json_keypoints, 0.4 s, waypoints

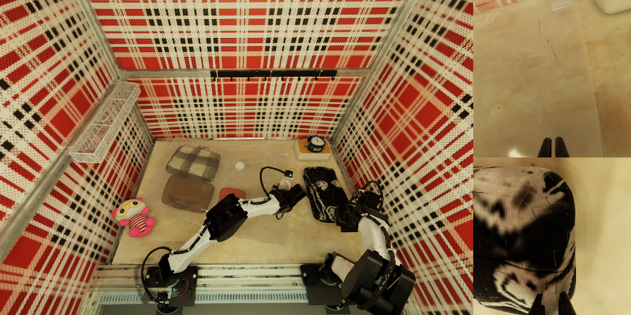R 207 -389 70, 40 2 -92, -92 -2 -40, 9. L 379 -168 57, 83 -9 -56, -20 -97 -14, 4. Camera -119 54 892, 63 -1 -77, -1 -100 0
{"right": {"points": [159.9, -391.3, 180.4, 220.7, -388.8, 76.0, 194.1, -389.3, 64.5]}, "left": {"points": [280.4, -156.9, 123.8, 377.0, -179.4, 55.2, 381.9, -155.9, 58.6]}}

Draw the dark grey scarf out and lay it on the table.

{"right": {"points": [159.6, -391.5, 180.3, 216.5, -388.9, 74.2, 198.2, -389.2, 66.2]}, "left": {"points": [285.1, -158.4, 106.8, 383.3, -174.2, 38.9, 387.1, -155.0, 42.9]}}
